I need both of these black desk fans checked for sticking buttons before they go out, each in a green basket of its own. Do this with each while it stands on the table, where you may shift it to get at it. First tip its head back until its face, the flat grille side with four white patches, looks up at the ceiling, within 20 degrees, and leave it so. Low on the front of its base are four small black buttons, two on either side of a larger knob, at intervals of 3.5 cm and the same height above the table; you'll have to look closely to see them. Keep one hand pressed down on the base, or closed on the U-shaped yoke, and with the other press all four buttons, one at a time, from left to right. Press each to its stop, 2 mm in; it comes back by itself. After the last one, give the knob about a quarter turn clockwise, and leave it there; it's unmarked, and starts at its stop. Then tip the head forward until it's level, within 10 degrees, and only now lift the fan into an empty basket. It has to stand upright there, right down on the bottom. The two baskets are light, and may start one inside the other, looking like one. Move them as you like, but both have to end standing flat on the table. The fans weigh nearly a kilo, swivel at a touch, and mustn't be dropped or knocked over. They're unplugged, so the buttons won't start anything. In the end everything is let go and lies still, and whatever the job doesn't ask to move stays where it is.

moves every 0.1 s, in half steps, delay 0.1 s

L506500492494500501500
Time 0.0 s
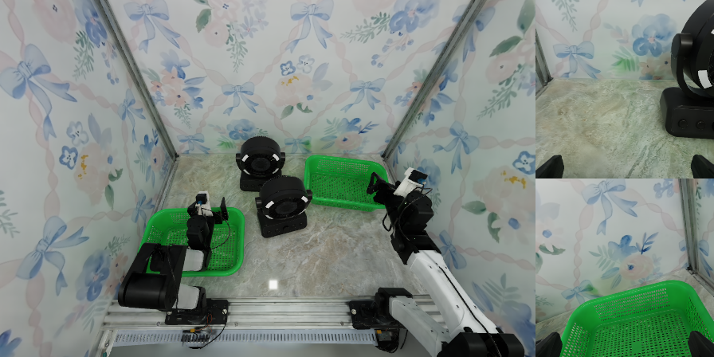C551 R602653366511511599594531486093 L446689368500511599600496501093

L513500485487500500500
L523498475477500499500
L528500469470500499500
L532512461459498500500
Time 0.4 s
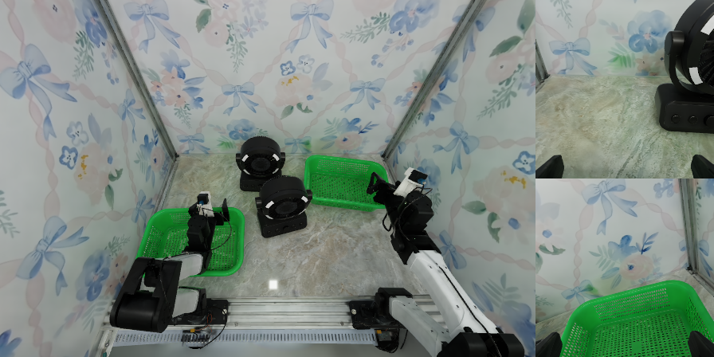C551 R602653366511511599594531486093 L449687366502515599600496499093

L531526456448496501500
L532536446438494503460
L528540440434492505460
L526542434431492505471
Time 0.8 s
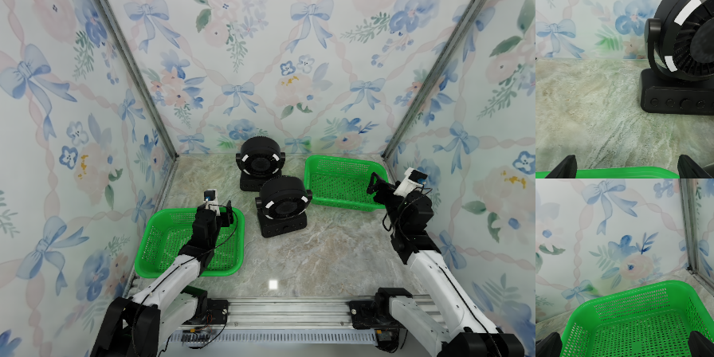C551 R602653366511511599594531486093 L457684360505532595600495497064

L522542430432490506491
L520538426435490506495
L520532426437490507500
L520530426437490507500
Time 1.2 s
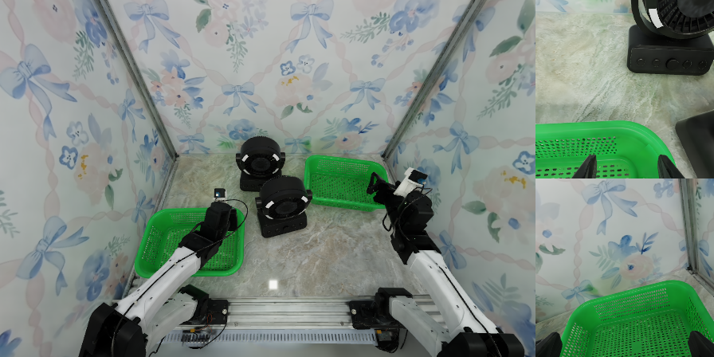C551 R602653366511511599594531486093 L465686352505558581600494497046

L520524426437490507500
L520518426440490507500
L516516427445492507500
L510514438456494506500
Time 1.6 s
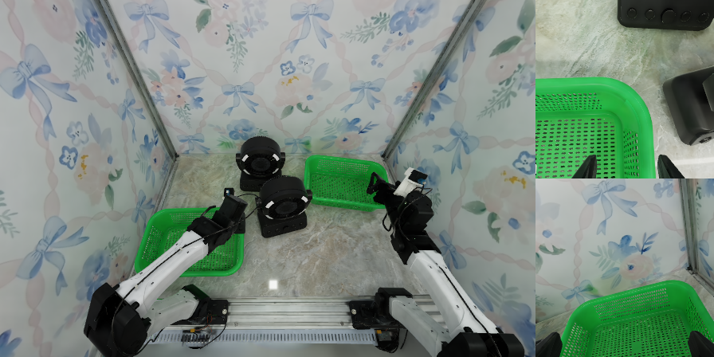C551 R602653366511511599594531486093 L471687344503578562600496500046

L506514443462494505500
L508510450465496505500
L512504458469496503500
L511500462475498502500
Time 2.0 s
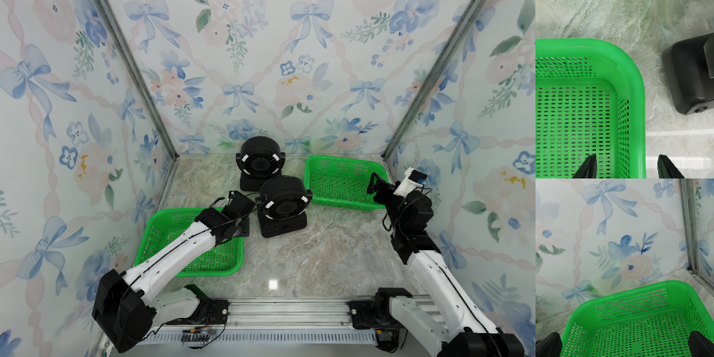C551 R602653366511511599594531486093 L474688338501588547600498502046

L507500467480498502500
L505500468480498502500
L506500471482498503500
L507498472482500503500
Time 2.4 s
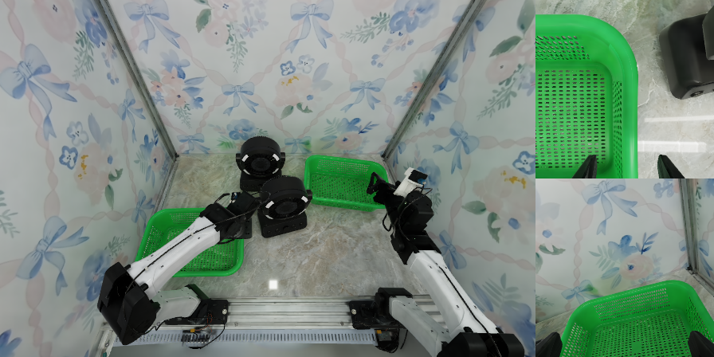C551 R602653366511511599594531486093 L476688335501592539600498503046

L506498474483500502500
L502498478487500503500
L498498483490500502500
L499498486493500502500
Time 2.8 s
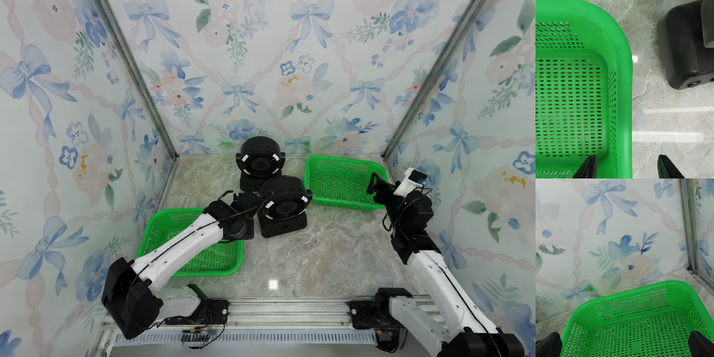C551 R602653366511511599594531486093 L477688333501594534600498503046

L496496489495500503500
L498496490
L496494492
L498496493
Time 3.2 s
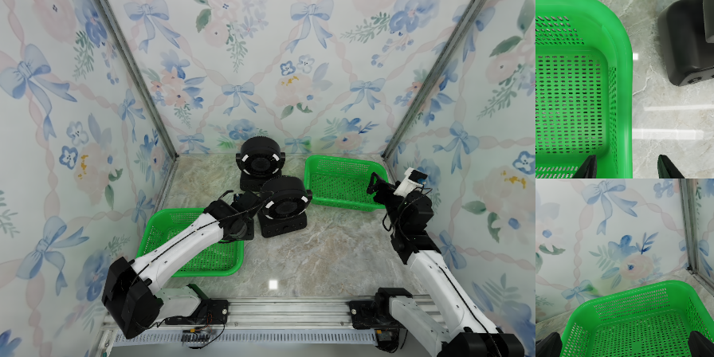C551 R602653366511511599594531486093 L477688332501594533600498503046

L497498495
L498500496
hold
hold
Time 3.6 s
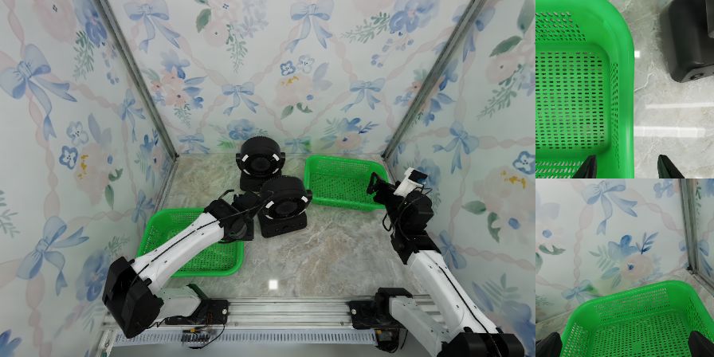C551 R602653366511511599594531486093 L477688331500595531600499503046

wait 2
L501518506
L499536507
L498556512
L497568510
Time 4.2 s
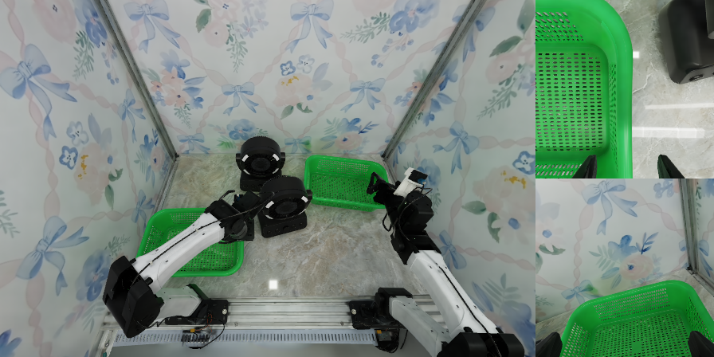C551 R602653366511511599594531486093 L477690331500595532600499503046

L498560512
L501550514
L500542513
L498540512
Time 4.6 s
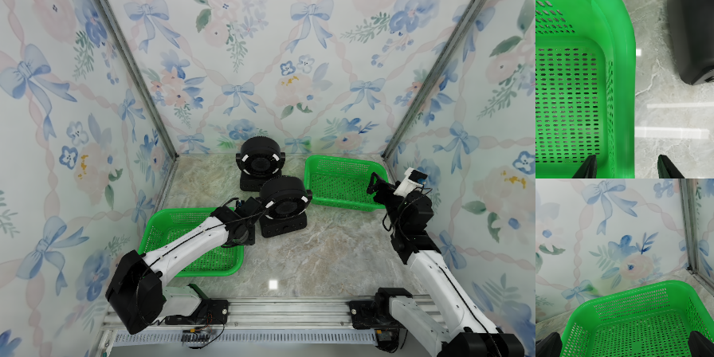C551 R602653366511511599594531486093 L478698332499595531600500503046

L496530507
L496520507
L495512506
L493512502
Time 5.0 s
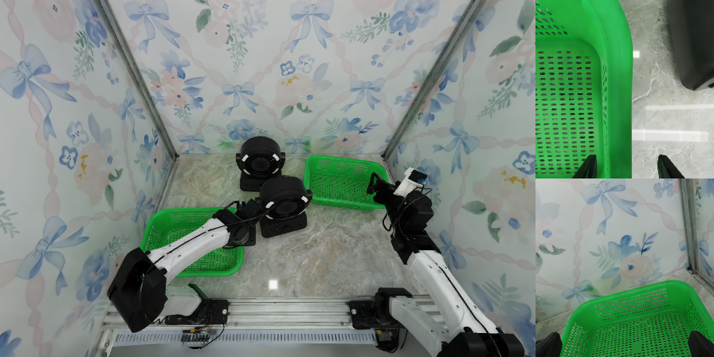C551 R602653366511511599594531486093 L478701333500595532600499503046

L492514501
L490514500
L491510498499500502460
L496506499500500500460
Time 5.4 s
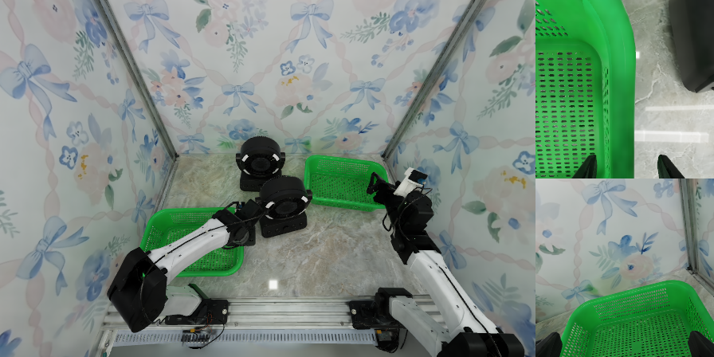C551 R602653366511511599594531486093 L478702333500595532600499503035

L500502500500502500475
L500502500500502500483
L500502500500502500483
L500502500500500500483
L500486500
L501472498
L500456497
L500442500
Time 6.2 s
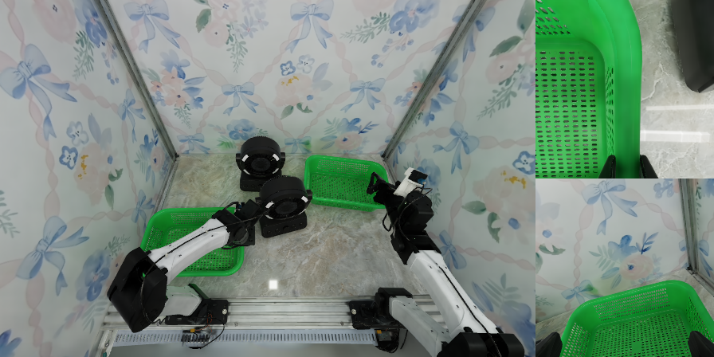C551 R602653366511511599594531486093 L477702333500595531600499503018

L499448502
L494460501
L491474498
L491476498
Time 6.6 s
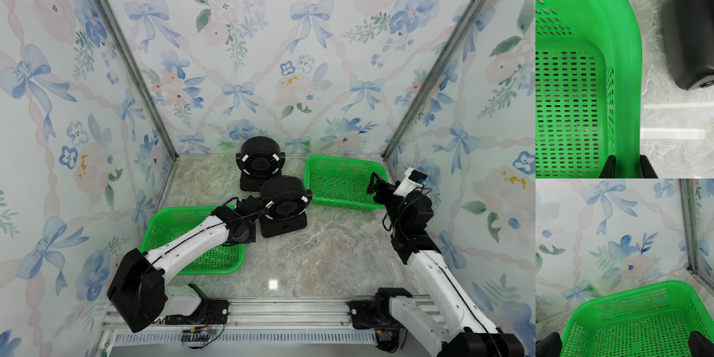C551 R602653366511511599594531486093 L478698333501595530600498502018

L493474502
L495474503507500501490
L496476505507500501490
L496482505
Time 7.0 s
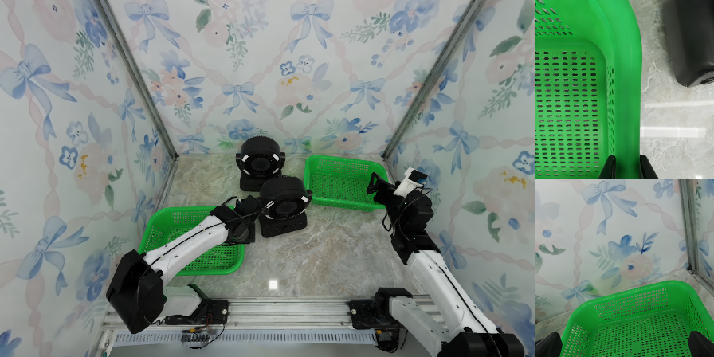C551 R602653366511511599594531486093 L478697332502595531600498502018

L496492505
L495498503
L495500503
L497500503
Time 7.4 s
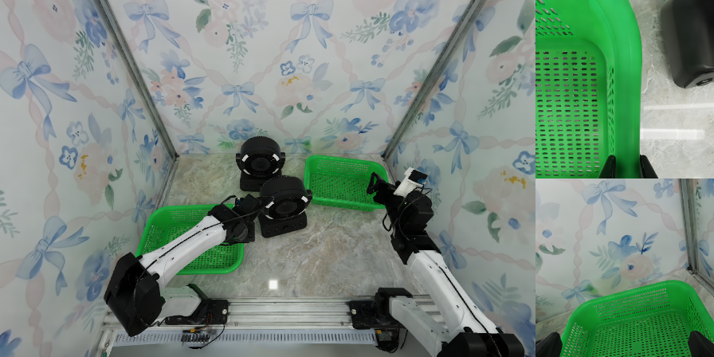C551 R602653366511511599594531486093 L478695333501595532600498503018

hold
hold
hold
hold
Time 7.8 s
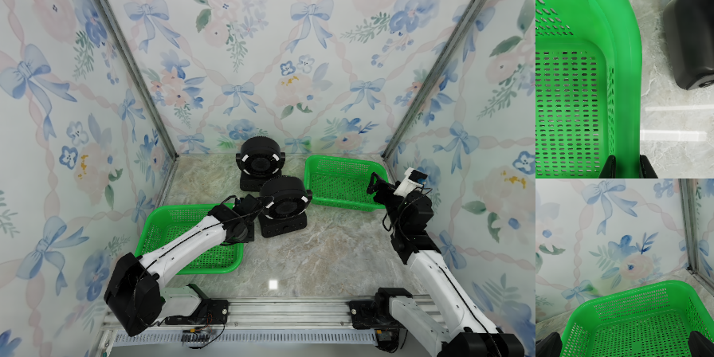C551 R602653366511511599594531486093 L477695333500595533600499503018

L501500493500508500490
L500500484500518500490
L501498470500532500490
L499500457499542502490
L499506448497550503490
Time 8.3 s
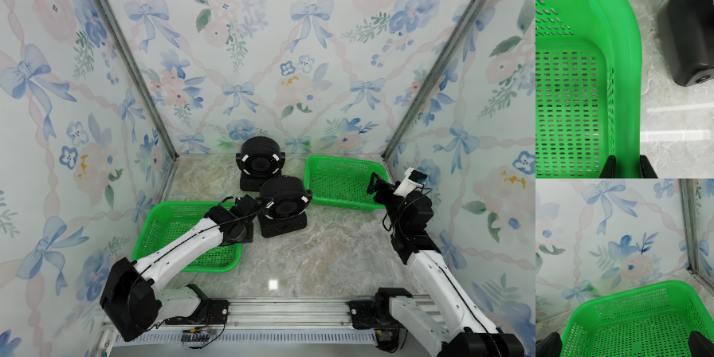C551 R602653366511511599594531486093 L476693332503594535600499495018

L501508442495556503490
L499510442495558503490
L498510446493560502490
L493512452493560502490
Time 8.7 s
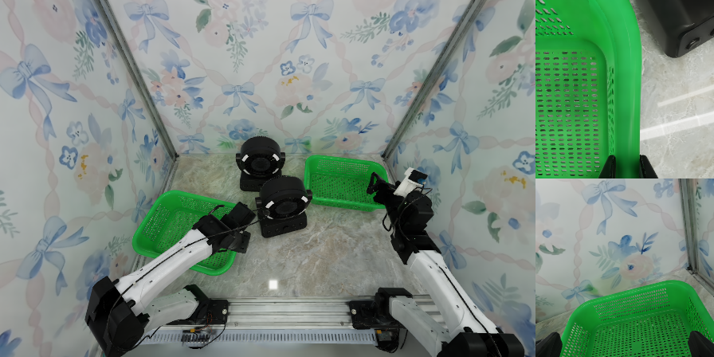C551 R602653366511511599594531486093 L474692325509593535596502471018

L489512457493560502490
L479514469493560502490
L471514479494560501490
L461516494494562501490
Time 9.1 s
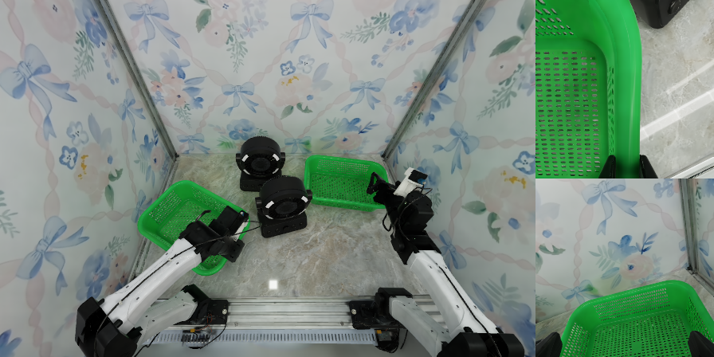C551 R602653366511511599594531486093 L470692321515594531585504447018

L458516504496566499490
L457516521497568497490
L459516534498568496490
L475514534501562493490
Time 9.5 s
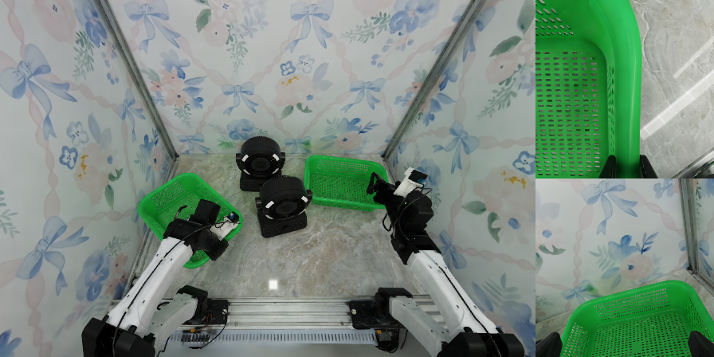C551 R602653366511511599594531486093 L457694322517596524572505431018

L479502547506558489490
L478494562510556488490
L469492575511554486490
L464498579511550486490
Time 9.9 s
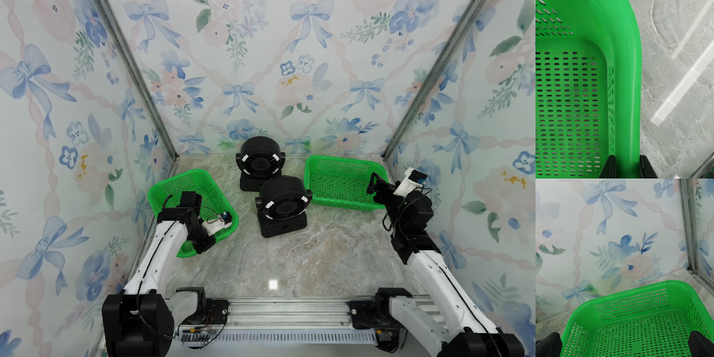C551 R602653366511511599594531486093 L448697328519597514555501416018

L466498579513550485490
L468498580513548485490
L489494561513538485490
L489496561511536483490
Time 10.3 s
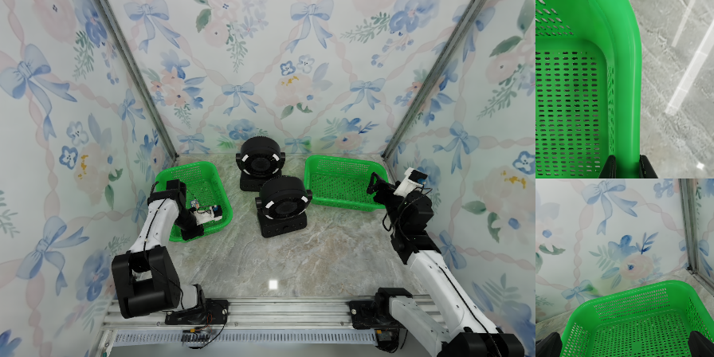C551 R602653366511511599594531486093 L437698338521597509538501407018

L485496565511536483490
L471500580510536482490
L486500561510526482490
R490502497498498499500 L487500559510528482490
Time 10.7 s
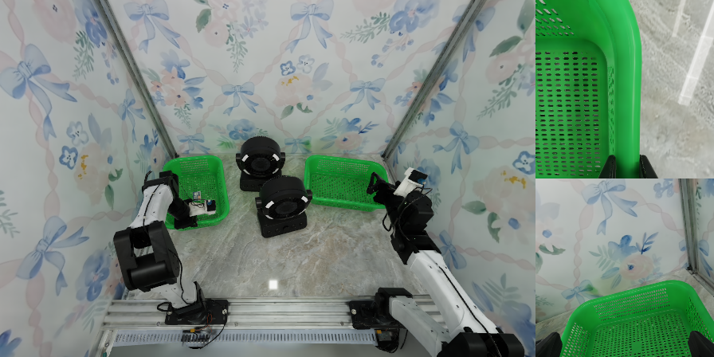C551 R602653366511511599594531486093 L430698348522597506522501403018

R482504493497496495500 L487500559508530481490
R481504492497496495500 L490500559507526482490
R467508486495492491500 L496514549508520481490
R457512483493490486500 L509522530505516481490
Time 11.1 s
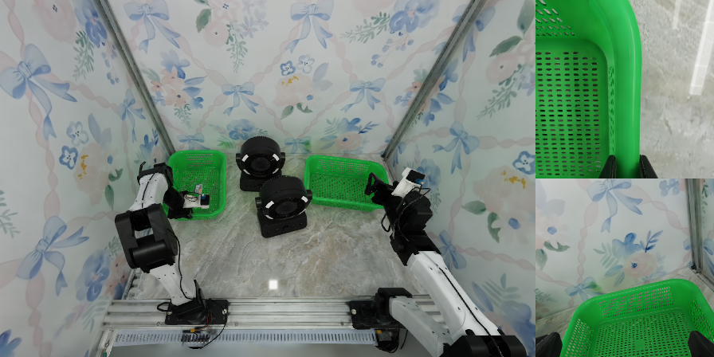C551 R599653366508511599595530488093 L423699356523597504509502400018

R441520477488486483500 L515532520504510480490
R436526473487486479500 L519540515502506481490
R436532471483486476460 L524534509501502480490
R439534470482488475460 L525532508500500482490
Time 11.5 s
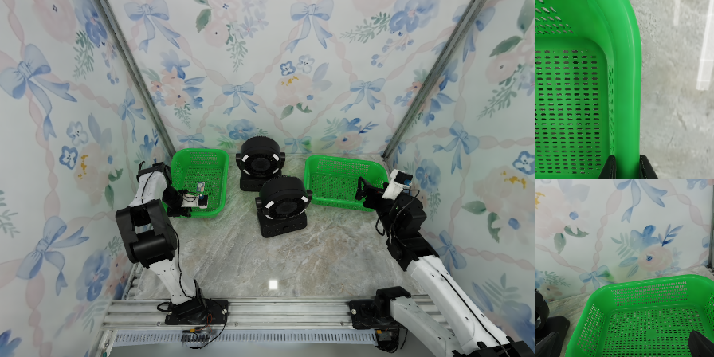C551 R588653363499514599597524498083 L422701359523597505503504400018

R440534472480488473460 L527530504498498480490
R442530473483488473460 L527528502498498480490
R444522474485488474460 L528526500498498480490
R444510474488490474477 L528526500498498480490
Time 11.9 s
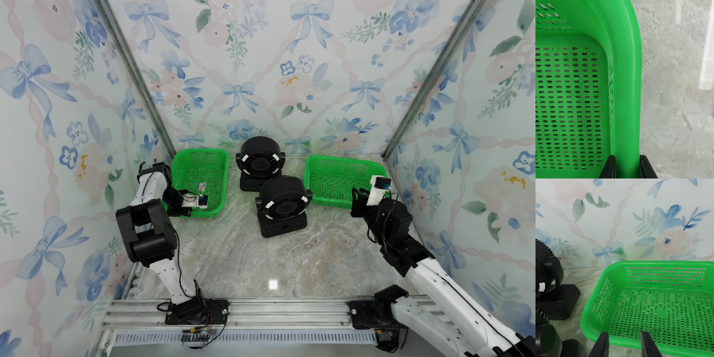C551 R576659358489523597599512508015 L421702360523597505503505400018

R444506474489490475495 L527522499497498482528
R444508477489490475500 L523518498496498483528
R445514478488490474500 L521498497496498483523
R445514478488488474500 L514460499499498489500
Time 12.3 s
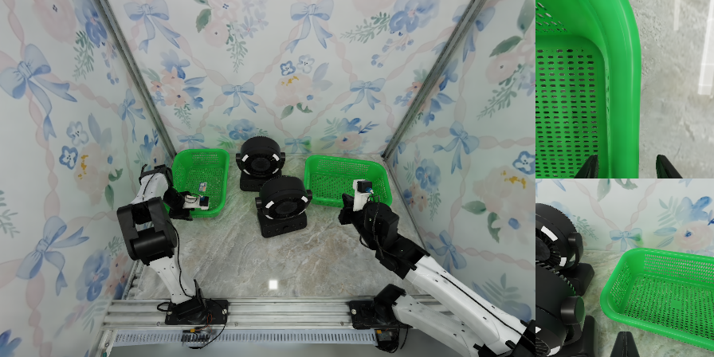C551 R564660353482530594598502518000 L423705360527596504503503400044

R444512477488488474500 L511426499502498491500
R444510477490488474500 L510406498504498493500
R444510477489488475500 L540414492502496481500
R445512478489488475500 L568426484501494470500
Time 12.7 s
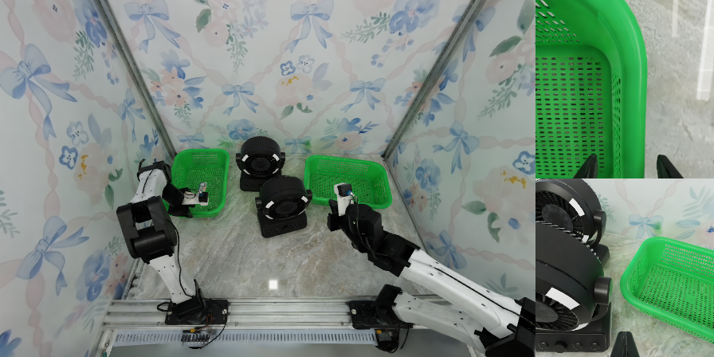C551 R552663349476539589596493529000 L424700361531595504503503400044

R465506486492494481500 L569440482502494473500
R467506486494494482500 L580442485504492467500
R466506485494494482500 L594446487504492464500
R460506485494492485500 L595450485504492464500
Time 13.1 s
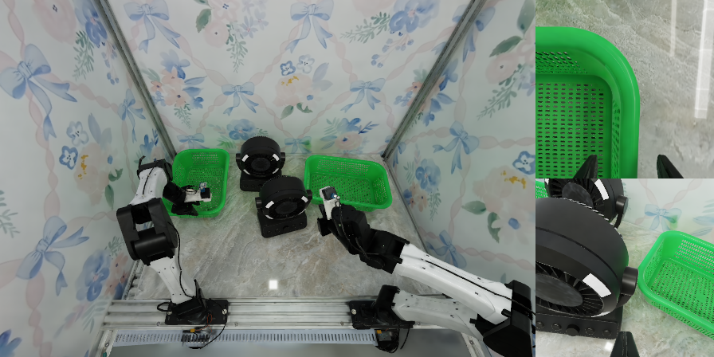C551 R544665346474545585592485536000 L432695360542590505506502400044

R457506486493492484500 L600448489503492461532
R459506484494492482500 L600444492506490458531
R459504484494492485500 L591446497509490461516
R459506484494492485500 L594446500509490461500
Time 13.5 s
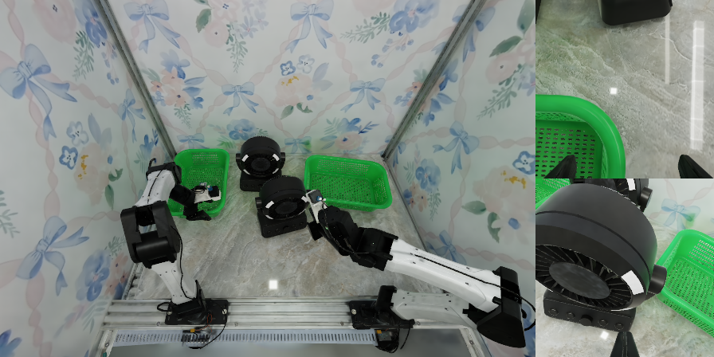C551 R536666343471551581588480544000 L446693358557582504509499400075

R459508484493492484500 L597444502510488459500
R460506485494492485500 L591444503509490461500
R466506488495494488500 L586444503511490462500
R475506490496496489500 L575444507511490465500
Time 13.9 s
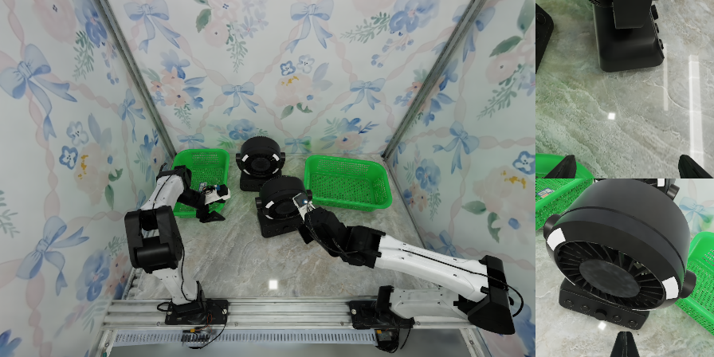C551 R529667341469556577583476550000 L459691357570571507512498401075

R479504491496498489500 L567448506510490469500
R481502492496498492500 L558448509510492472500
R487500494498500493500 L546450507509494476500
R490500497498500493500 L539454506509494479500
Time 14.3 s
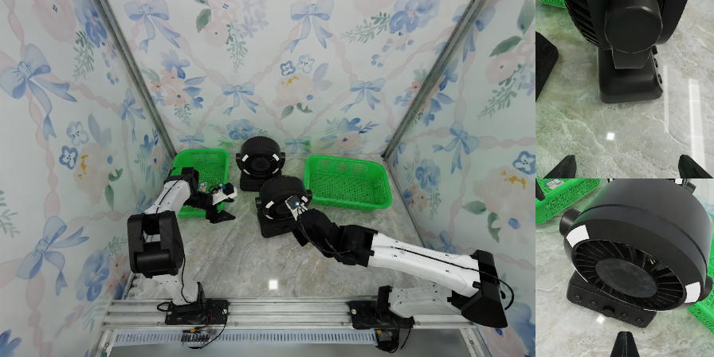C551 R525668339469559575580473554000 L468689357578562510515497401075

R490500497 L533456504510496482500
R490500497 L532456503508496484500
R491500495498500496500 L529456503510498485500
R491500498 L530458501510498485500
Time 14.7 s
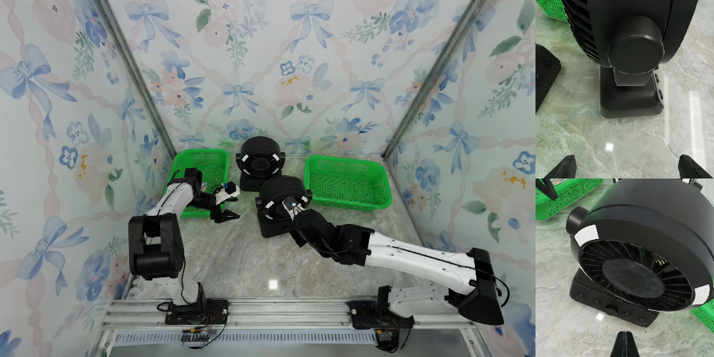C551 R523669338469560574579473555000 L472688357581557512518496402075

R491498498498500496500 L530458499509498486500
R491498498 L524458499509498486500
R494498498 L517458501509500489500
R496498499 L512462502509500492500
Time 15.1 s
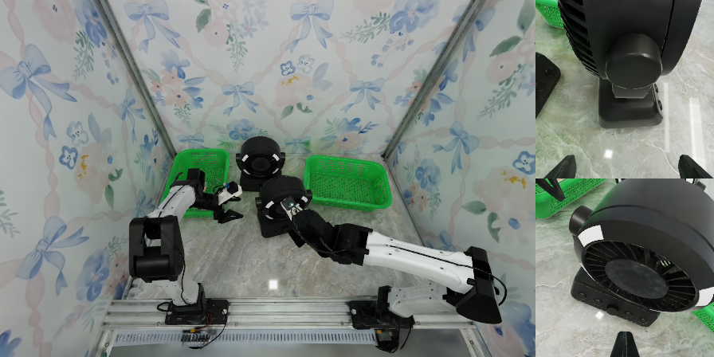C551 R522669338470561573578472556000 L474687357583554513519496402075

R496500499 L511464499508500494500
R496498499 L511464499508500494500
R496498499 L510464498508500494500
R496498499 L510470498507502495500
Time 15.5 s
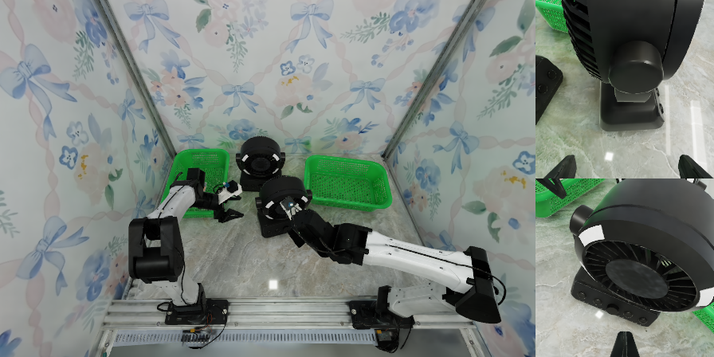C551 R522669338470561573578472556000 L475686357584552514519497402075

L506480499
L503492500
L500496503
L499496502
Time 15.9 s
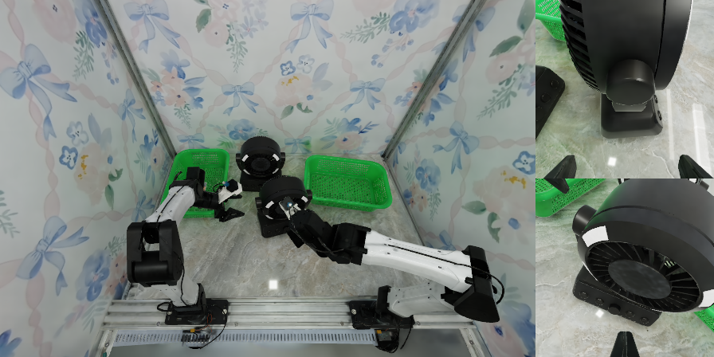C551 R522669338470562573578472556000 L476683357585550515518498402075

L499496502
hold
hold
hold
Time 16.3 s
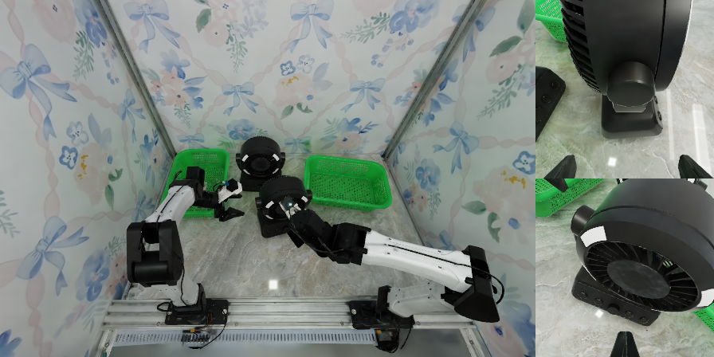C551 R522669338470561573578472556000 L476683357585550515518498402075

hold
hold
R500500503 L517510504
R501500506 L536518506
R500500510 L549524507501500498500
